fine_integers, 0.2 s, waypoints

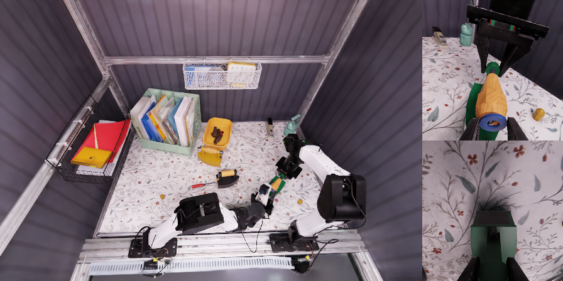R 276 -315 102, 0 0 -100, -72 -69 0, 24. L 193 -233 100, 69 -71 -11, -68 -69 23, 26. Camera -118 57 883, 63 -2 -78, -4 -100 0
27603,-31511,10190,28886,-12297,98,2398,19287,-23290,10045,18666,-5410,15160,2623

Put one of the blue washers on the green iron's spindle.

27507,-31307,10189,28956,-12124,29,1472,19648,-23539,10136,17687,-785,10810,2032
